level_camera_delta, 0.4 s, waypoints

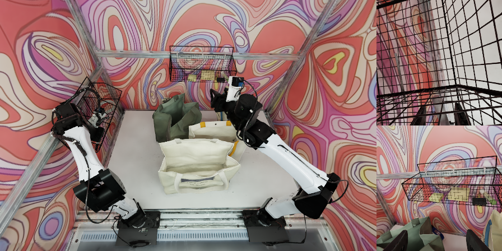R 135 413 520, -32 -1 95, 93 17 31, 67. L -425 611 435, -15 86 49, 95 27 -17, 30. Camera 886, 1 78 63, 100 -1 0

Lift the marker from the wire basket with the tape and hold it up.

R500500500500500500501 L501501499499499499499
